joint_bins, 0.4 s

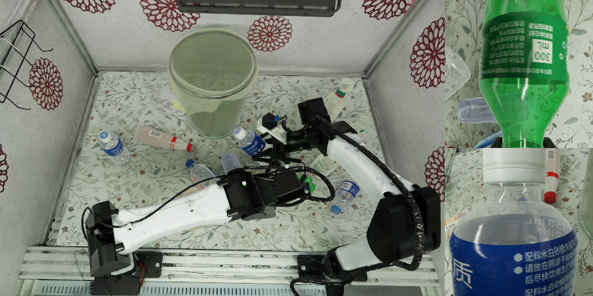R joints 15 96 69 -39 -57 -46, 311 -72 175, 1 86 -51, 97 -13 -20, 59. L joints -71 103 97 -63 -13 15, 172 -76 193, 35 -26 -90, -93 -16 -32, 29. Camera -25 38 860, 44 -1 -90, 1 -100 2

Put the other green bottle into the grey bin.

128 128 128 128 128 128 117 161 107 154 93 149 190 43
